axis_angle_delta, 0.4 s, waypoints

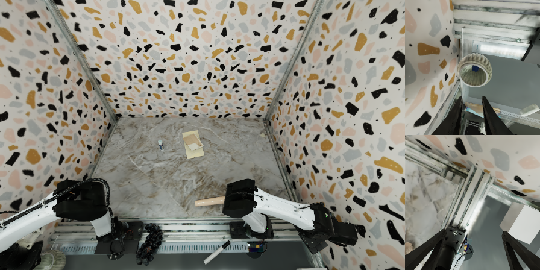R -23 -480 130, 8 -28 -96, -92 -40 4, 94. L -114 525 157, -9 18 -98, 13 -97 -19, 32. Camera -132 -58 884, 63 -2 -77, -1 -100 2

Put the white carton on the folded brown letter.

right position: -5.0 -0.9 -1.0; rotation: -0.49 -0.38 -0.78 7.2; gripper: 9.4
left position: 0.0 0.0 0.0; rotation: 0.19 0.44 0.88 0.5; gripper: 3.1
